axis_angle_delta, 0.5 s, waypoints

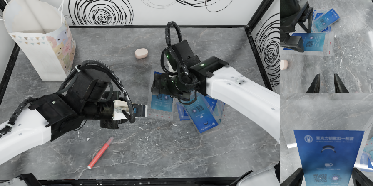R 326 -93 124, 28 29 -92, -3 -95 -31, 79. L 233 20 170, 25 -68 -69, -93 4 -37, 25. Camera 3 1 721, 47 -1 -88, 0 -100 1

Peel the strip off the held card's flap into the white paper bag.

right position: 0.1 2.6 2.4; rotation: 0.39 -0.66 0.64 10.8; gripper: 6.5
left position: 0.0 0.0 0.0; gripper: 2.4
